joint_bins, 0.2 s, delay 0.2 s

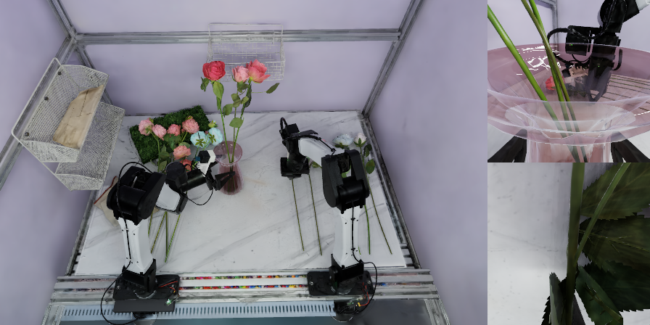R joints 15 120 87 -53 0 18, 392 -191 25, 6 2 -100, -4 -100 -3, 1. L joints -18 115 37 78 47 0, 371 51 142, 42 -91 0, -91 -42 1, 74. Camera -194 -6 994, 56 0 -83, -2 -100 -1

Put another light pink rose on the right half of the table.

128 128 128 128 128 128 0 128 128 128 128 128 128 180
